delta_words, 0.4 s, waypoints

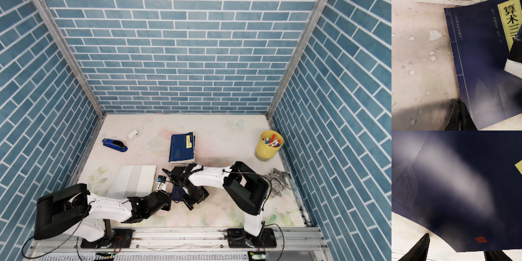R 15 873 277, 12 98 -14, 79 -1 62, 65. L -119 873 315, 39 70 60, 92 -28 -28, 0. Camera 887, 1 77 64, 100 -1 0

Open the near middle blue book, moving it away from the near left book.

R left 24 down 1 away 7 tipaway 1 tipleft 1 open 1 L right 1 down 3 tipaway 0
